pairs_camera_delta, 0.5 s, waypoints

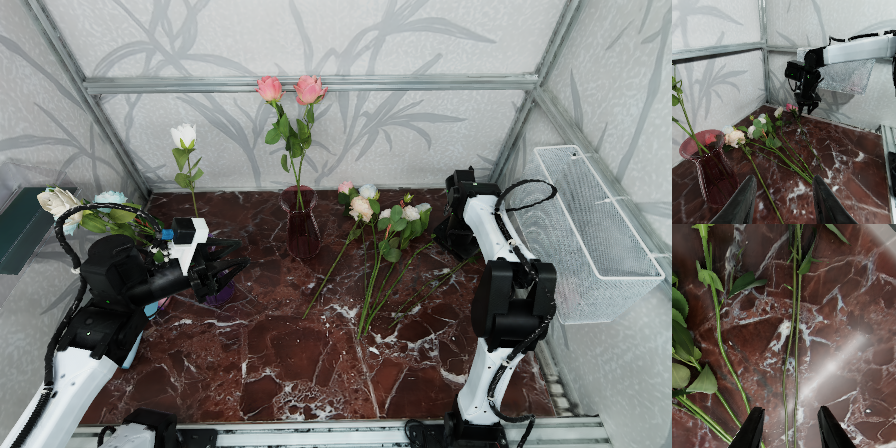R 293 75 911, 10 54 84, 63 61 -47, 38. L -174 52 640, 87 -32 38, 49 67 -56, 41. Camera 882, 0 -63 -78

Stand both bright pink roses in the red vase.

R: position x=+42 y=+30 z=+79 rotation rx=-7.2 ry=-3.8 rz=+4.7 grip=+1 | L: rotation rx=+0.1 ry=+0.0 rz=+0.0 grip=+1
